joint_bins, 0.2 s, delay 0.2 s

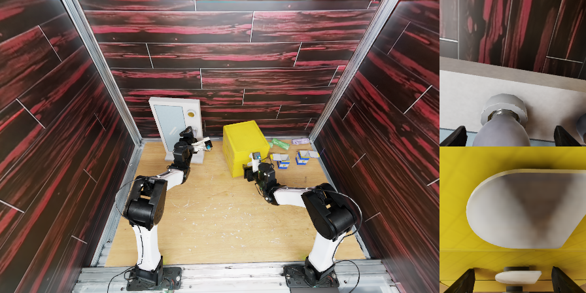R joints 25 107 50 36 10 3, 466 -114 117, 90 23 -37, 25 -97 0, 68. L joints -13 115 70 46 -7 80, 576 187 234, 99 -12 0, -2 -17 -99, 80. Camera -76 60 882, 66 -2 -75, -2 -100 1

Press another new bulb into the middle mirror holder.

128 128 128 128 128 128 198 128 128 128 128 128 121 245
